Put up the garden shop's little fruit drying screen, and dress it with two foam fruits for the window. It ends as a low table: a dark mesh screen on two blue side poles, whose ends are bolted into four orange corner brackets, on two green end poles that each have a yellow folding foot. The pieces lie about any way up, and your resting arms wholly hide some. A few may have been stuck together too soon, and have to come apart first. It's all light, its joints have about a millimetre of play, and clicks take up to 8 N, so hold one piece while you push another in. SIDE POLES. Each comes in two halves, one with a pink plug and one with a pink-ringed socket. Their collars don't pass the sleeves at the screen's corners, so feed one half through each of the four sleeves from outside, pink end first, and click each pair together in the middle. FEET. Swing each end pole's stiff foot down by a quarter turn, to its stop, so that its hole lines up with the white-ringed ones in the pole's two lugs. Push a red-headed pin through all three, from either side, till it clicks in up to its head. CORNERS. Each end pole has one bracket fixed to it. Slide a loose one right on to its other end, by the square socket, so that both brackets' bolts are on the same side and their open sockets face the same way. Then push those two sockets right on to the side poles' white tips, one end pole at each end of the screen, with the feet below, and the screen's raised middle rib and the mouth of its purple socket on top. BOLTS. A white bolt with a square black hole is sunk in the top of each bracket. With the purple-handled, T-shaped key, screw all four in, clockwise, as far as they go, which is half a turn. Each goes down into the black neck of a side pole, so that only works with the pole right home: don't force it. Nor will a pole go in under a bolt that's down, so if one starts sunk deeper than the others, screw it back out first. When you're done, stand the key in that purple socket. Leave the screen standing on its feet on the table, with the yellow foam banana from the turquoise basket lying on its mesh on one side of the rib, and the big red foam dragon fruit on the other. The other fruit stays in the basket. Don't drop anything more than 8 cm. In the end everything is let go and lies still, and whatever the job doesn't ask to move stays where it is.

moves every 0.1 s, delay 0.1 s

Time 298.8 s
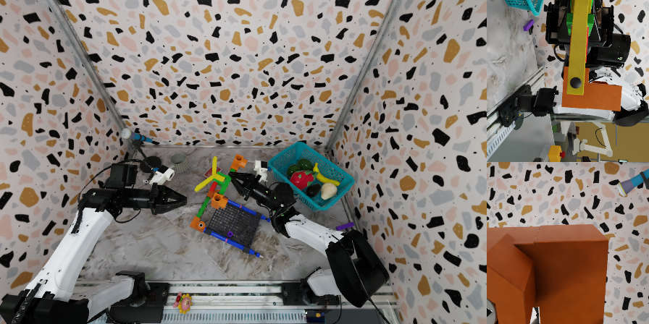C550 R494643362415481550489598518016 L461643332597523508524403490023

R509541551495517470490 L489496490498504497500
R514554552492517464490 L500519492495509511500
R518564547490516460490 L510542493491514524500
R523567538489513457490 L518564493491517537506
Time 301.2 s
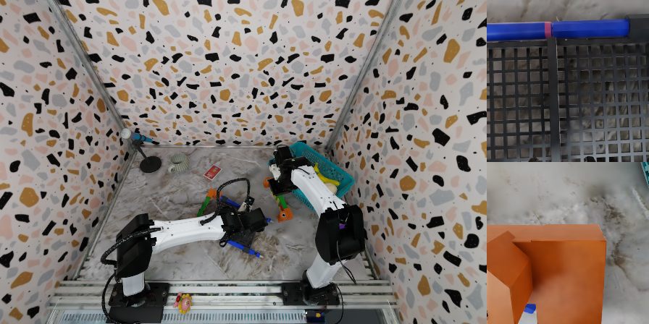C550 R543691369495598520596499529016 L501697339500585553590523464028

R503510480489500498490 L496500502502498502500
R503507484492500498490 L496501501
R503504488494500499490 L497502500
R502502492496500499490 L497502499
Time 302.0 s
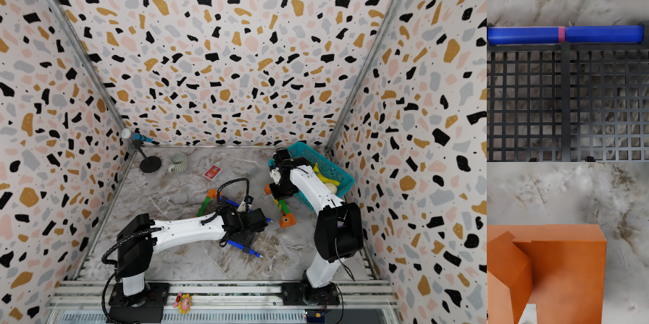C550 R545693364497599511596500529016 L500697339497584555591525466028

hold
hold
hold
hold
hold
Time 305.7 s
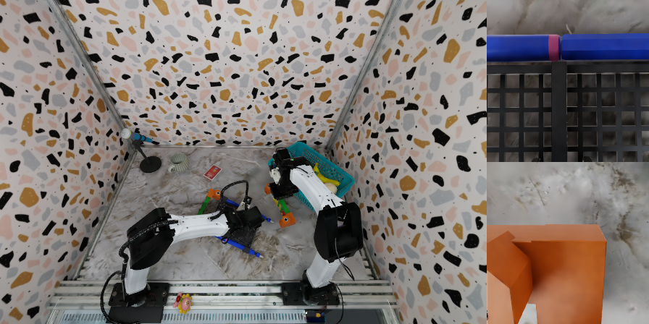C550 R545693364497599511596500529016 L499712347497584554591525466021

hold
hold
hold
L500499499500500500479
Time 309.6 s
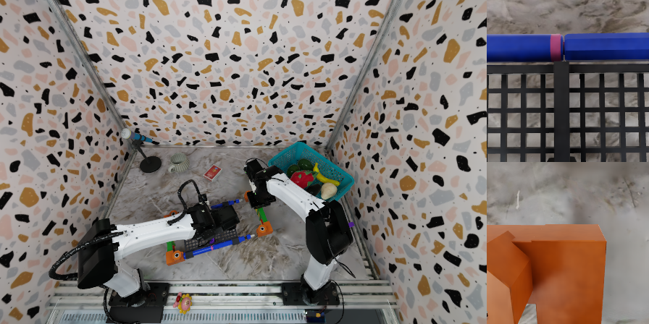C550 R522697357496599513596500529016 L472695336485587547596501528008

L502499501
L502499501
L502499501
hold
hold
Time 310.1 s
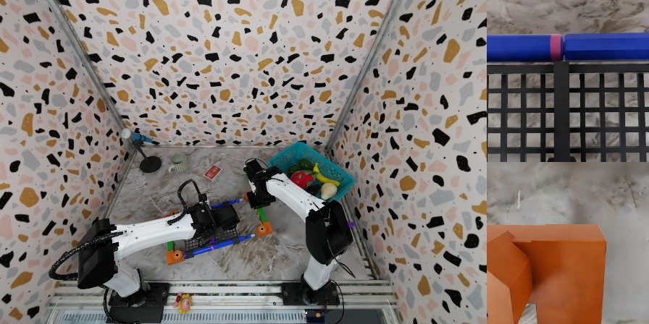C550 R522697357496599513596500529016 L473695336486587548596500528008

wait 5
R496498499500499500490
R493497498501498500490
R492496498
R492496498
R493496499501501501490
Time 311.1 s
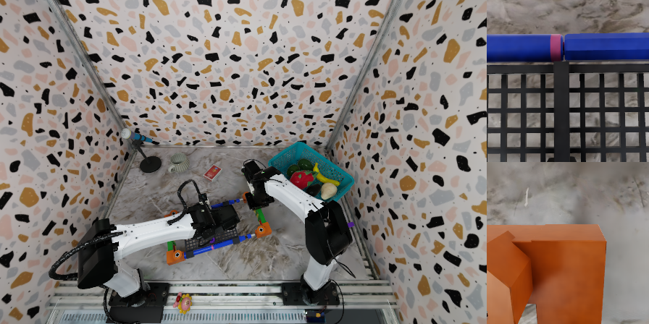C550 R520697356496599513595500531016 L473695336486587548596500528008

R493496499
R493495499501502500490
R493495500
R494495500502502500490
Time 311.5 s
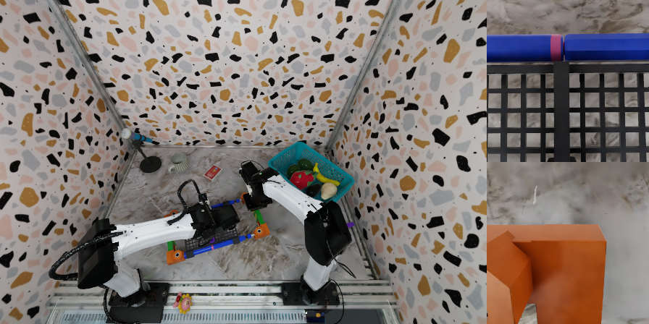C550 R518697355496599513595500531016 L473695336486587548596500528008

R496495502
R497495503
R498495503
R498495503
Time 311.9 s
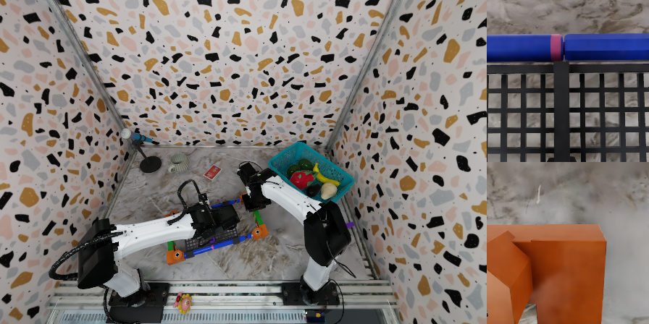C550 R518697354496599513596500529016 L473695336486587548596500528008

R498495503
R498495503
R498495503
R499496502
R500498501
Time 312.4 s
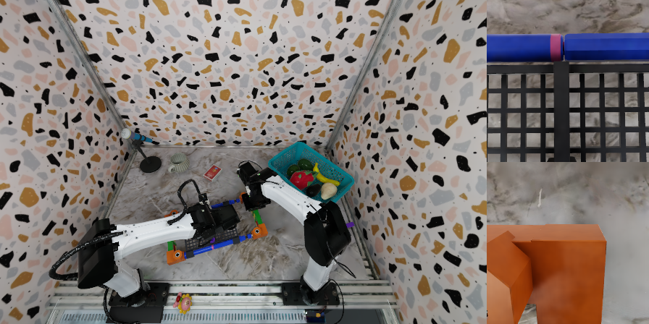C550 R517696355496599515596500529016 L473695336486587548596500528008

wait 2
R499500499
R497500499499501500490
R496500499
R495501498
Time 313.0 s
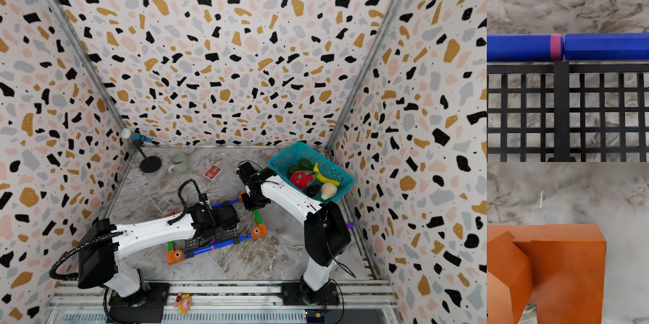C550 R516696355496599515596500529016 L473695336486587548596500528008

R495504498
R494505497
R491505497
R490505497
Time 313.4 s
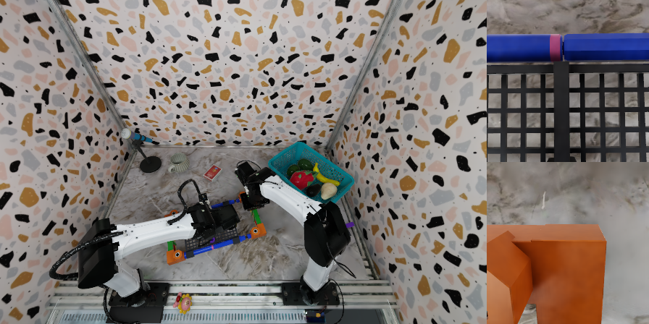C550 R516695355497599516596498528016 L473695336486587547596500528008

R491505498
R491505499
R492505499
R492505499499499503490
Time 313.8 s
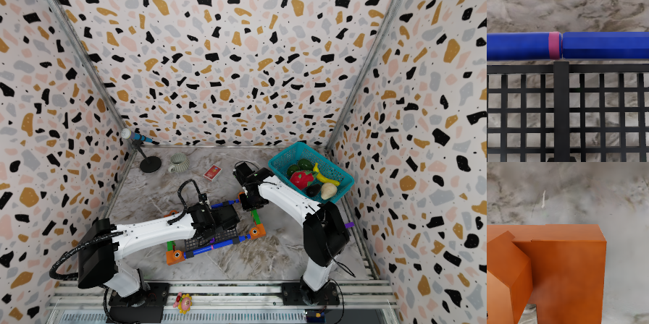C550 R515695354498599516596497528016 L472695336486587547596500528008

R492505499499499503490
R492505499499500503490
R492505499499500503490
R493505499
R494504499
R495503500
R496503499 L502500499
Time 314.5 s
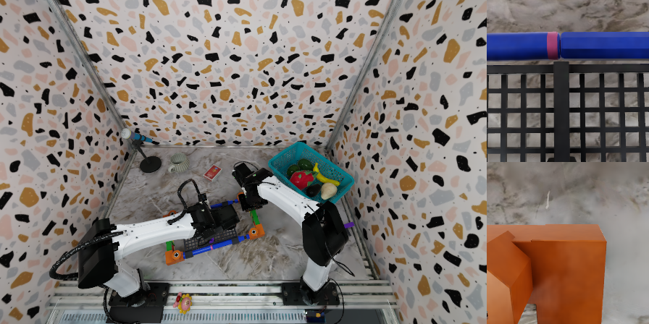C550 R514696355497599516596498528016 L472695336484587547596502529008

R497502499 L502500500
R498502499 L502500500
L503500500
L503500500
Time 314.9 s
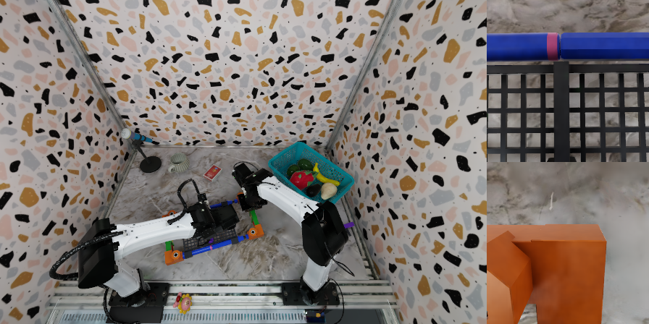C550 R514697354496599515596499527016 L471695336484587547596502529008

L503500500
L503500500
R500501499499499500490 L501500500
L498500499
R500502499498499499490 L497500499
R500503499497499499490 L495500498
L495500498
L496498499
R502496500 L497497499
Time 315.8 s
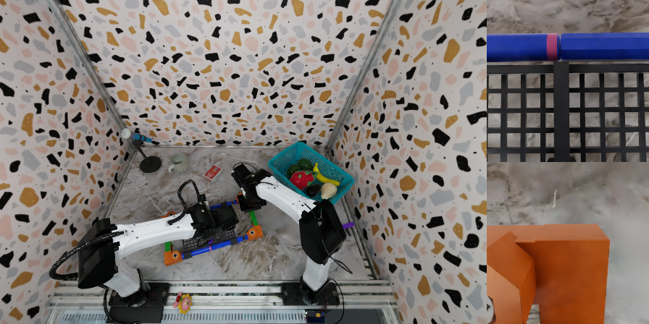C550 R512698354494599512596503528016 L472696336485587547596500529008

R507495502501500497490 L493498497
R510496502501500495490 L490498496
R510497502501501495490 L489498495
R510498501501501495490 L489499495
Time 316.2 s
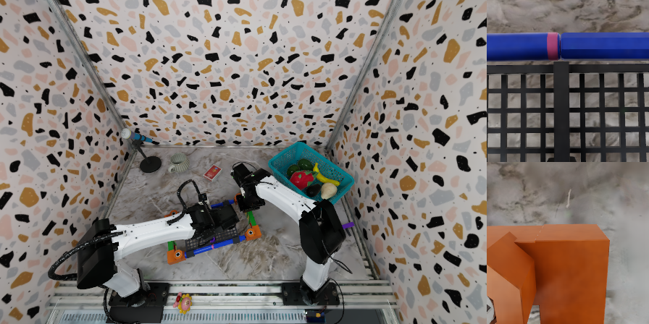C550 R511697354493599512596504529016 L473695337487586549596498528008

R509500501501501496490 L491500496
R508501501501501496490 L493500497
R506501501 L495500497
R503500500 L497501498
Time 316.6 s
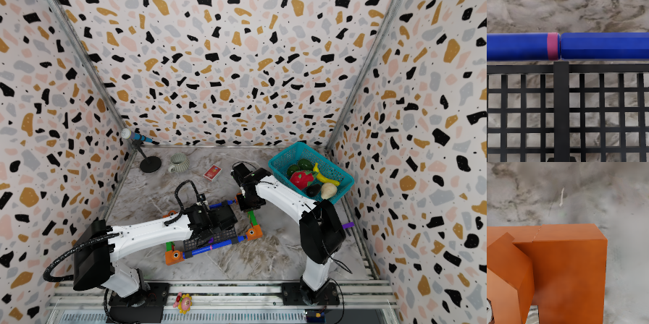C550 R513697354496599513596500528016 L471695336486587548596499528008

L498501498
hold
hold
hold
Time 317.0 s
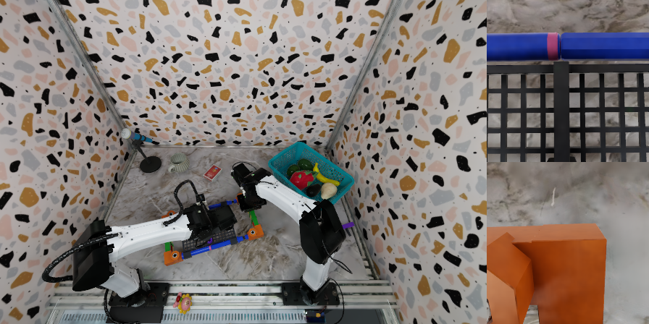C550 R513697354498599513596499528016 L470695335486587548596500528008

hold
R497500499
R496499499
R495499498500500502490
R495499498
R494499498
R493499498
R493499498
R494499499
R495499499
R496499500
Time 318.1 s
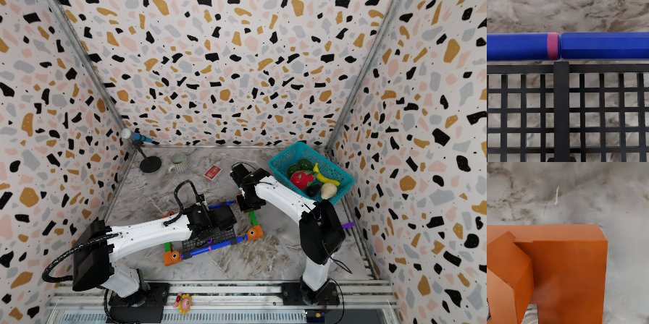C550 R513697353497599513596499528016 L470695335486587547596500529008

R496499500
R496499500
R496499500
R496499500
R497499501
R498499501
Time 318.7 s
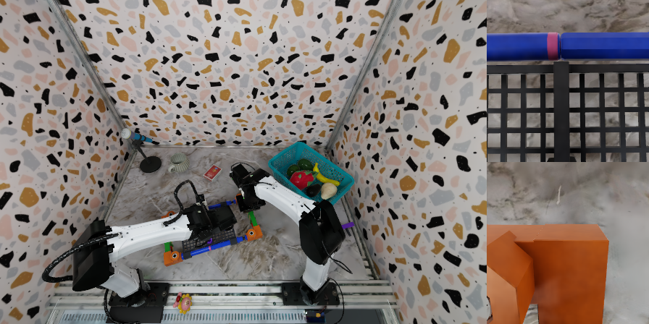C550 R512697353497599513596499528016 L470695335486587547596500529008

R498499501
hold
hold
hold
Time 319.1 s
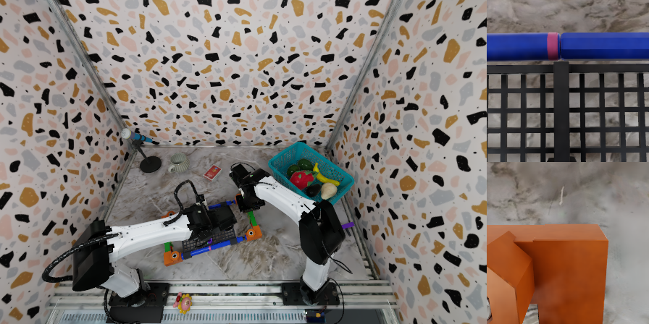C550 R511697353496599513596500528016 L470695335486587547596500529008

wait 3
R496500499
R492499499501499500490
R490500498
R492502498
R490502497499500500490 L502500500500501499493
R487502496498500502490 L504500499500501498493
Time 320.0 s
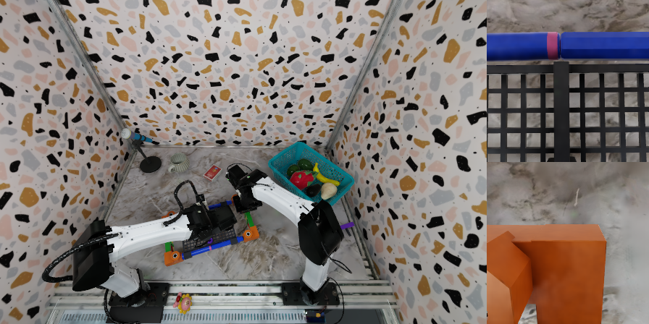C550 R508696352495599514596501530016 L471695335486587548596499529008

R484501494497500503490 L506499499500501497493
R482500492496499504490 L508498499500501496493
R481501491495499504490 L509497499499501496493
R478500490495499506490 L511496499499501495493
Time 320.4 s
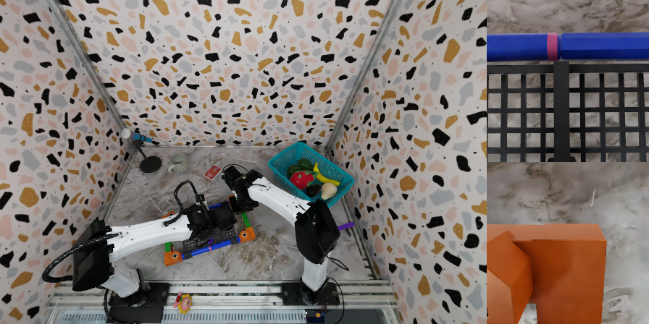C550 R504697351495599512596501529016 L470695335486587547596500529008

R476499488495498508490 L515495500500502493493
R474497487494498510490 L520493501501502491493
R476495488495498510490 L521493502501502491493
R476495489495498510490 L521493503501502490493
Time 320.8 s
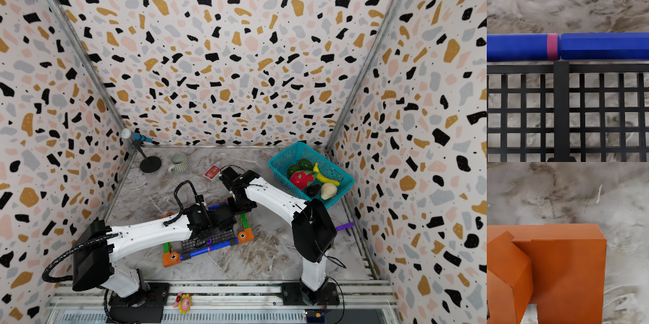C550 R504697350496599511596501529016 L470695334485588546596501529008

R482495492497498508490 L517494503502502492493
R486496495498499506490 L514495503502502494493
R489496497499499505490 L512496503502501495493
R490497497499499505490 L511496503502501495493
R493497499499499504490 L509497503502501496493
R495497500500499502490 L507497503502501497493
R498497501501500501490 L506498503
R501498502 L504499503501501499493
R503498504502500499490 L502499503
R503498503 L502499503
R502498503 L503499502
R502498503 L503499502
R502498503 L503499502
R502498502 L502500502
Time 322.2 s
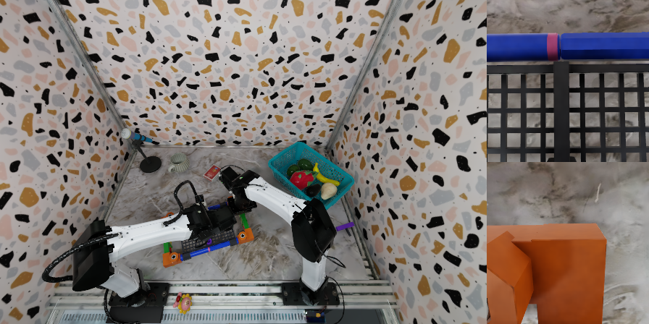C550 R504697351496599512596500529016 L470695334486588546596500529008

R501498502 L502499501
R501498502
R501498502
R500498502
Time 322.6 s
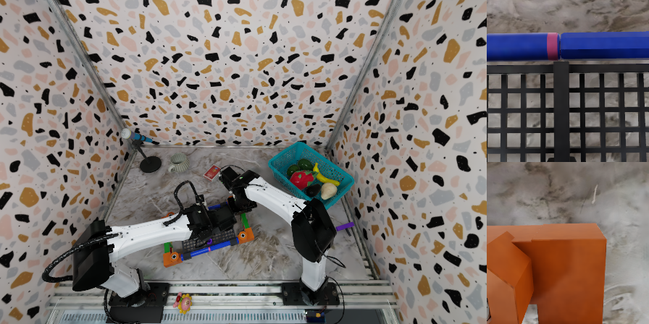C550 R504697351497599512596499529016 L470695335486588546596500529008

R500498501
hold
hold
hold
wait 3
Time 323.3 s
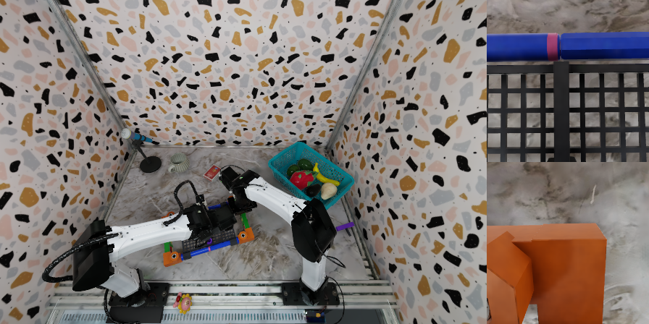C550 R504697351497599512596499529016 L470695335486587546596500529008

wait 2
R499499501500500501514
R499499501500500501509
R499499500500500501506
R503503497
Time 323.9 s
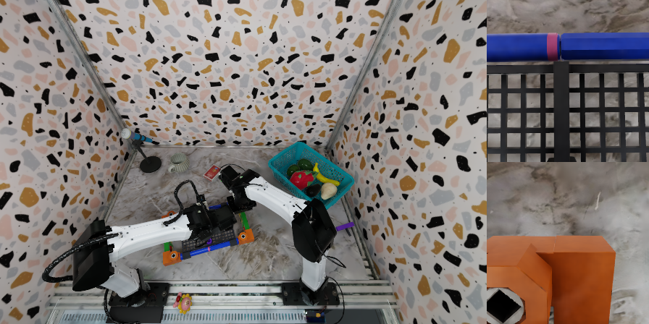C550 R503696352495599514596501529025 L470695335486588546596501527008

R504505496
R504505496
R503505496
R504499495 L500500500
R504493494498500497500 L500501500
R505485494498500497500
R504478495
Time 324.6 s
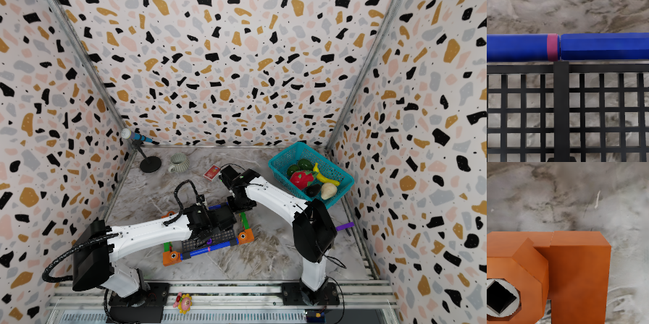C550 R503694351496599513596501529025 L470695335486588546596501528008

R509475499500503499500
R515476501499505498500
R532481509498511498513
R547486519497517499513
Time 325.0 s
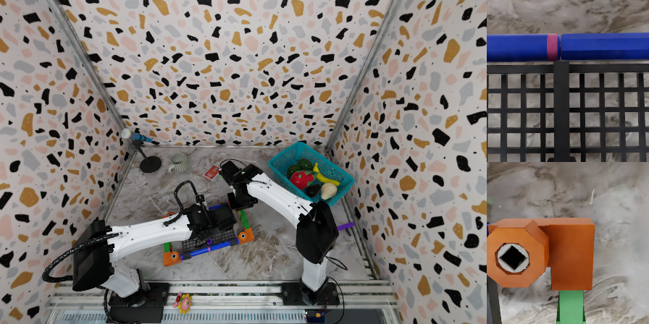C550 R507687353495599513597502525033 L470696335486587546596500528008

R561492524496523499508
R564493524496524500500
R564494519496524501500
R563494515496524502500
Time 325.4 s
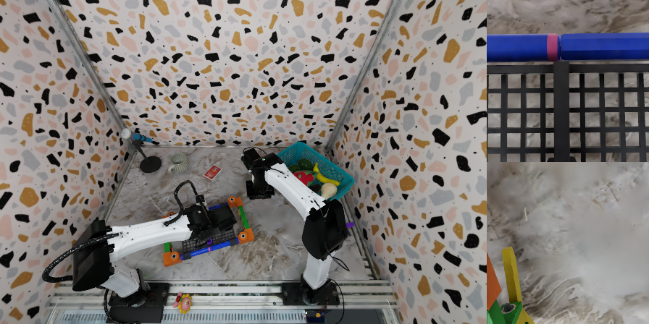C550 R526686362498599512600502502037 L470696335486587546596500528008

R564494511497525502500 L499484498500503500493
R564496507496525502500 L498469497499506500493
R564497501496525502500 L493462489500519500493
R565498497496525502500 L490459483501531499493
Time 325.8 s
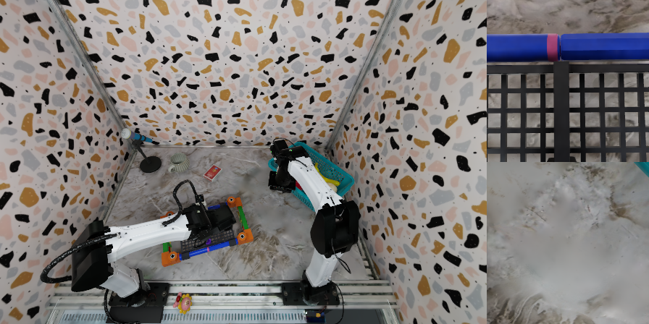C550 R548683368498599511597505475037 L469692334487587547597502525008

R565499492496525503500 L492486482501532499493
R564502488495526503500 L494518483499529503493
R563505483495526504500 L502541489498520505493
R561507480495526504500 L511544494498515502493
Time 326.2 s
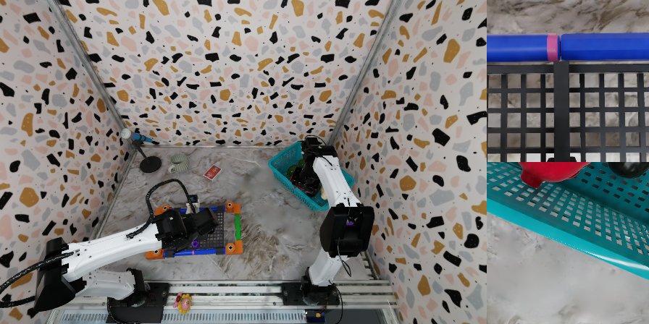C550 R571682368498599512585508448037 L462692328496587549600504500008

R560509475495526505500 L518523500500509496493
R558510473496526505500 L522507504501506493493
R555515469497526505500 L522498505501505493493
R553518468498526505500 L518498503501504495493
